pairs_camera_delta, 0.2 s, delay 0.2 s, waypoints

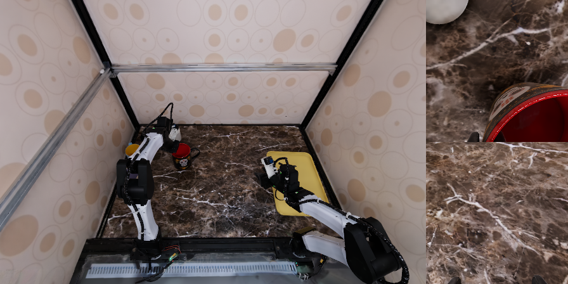R 238 149 880, -41 -26 87, 88 -37 30, 51. L -216 37 962, 9 29 95, 96 23 -16, 8. Camera 885, 1 -63 -77

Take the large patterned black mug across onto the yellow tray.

R: position x=-76 y=-11 z=-60 rotation rx=+1.4 ry=-14.5 rz=-13.2 grip=-1 | L: position x=+132 y=+1 z=-58 rotation rx=+2.8 ry=+20.5 rz=+19.7 grip=-8
